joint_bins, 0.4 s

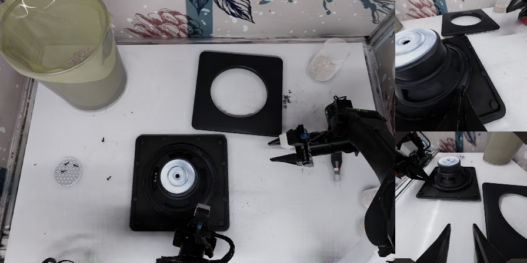R joints -6 118 77 -67 -60 -109, 335 -193 98, -5 88 -48, 100 6 -1, 41. L joints -82 98 38 0 -50 -52, 172 4 52, 81 -20 -56, -26 -97 -3, 7. Camera 147 2 848, 31 1 -95, 0 -100 -1

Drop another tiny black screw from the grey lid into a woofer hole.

128 128 128 128 128 128 109 129 129 130 126 129 128 0
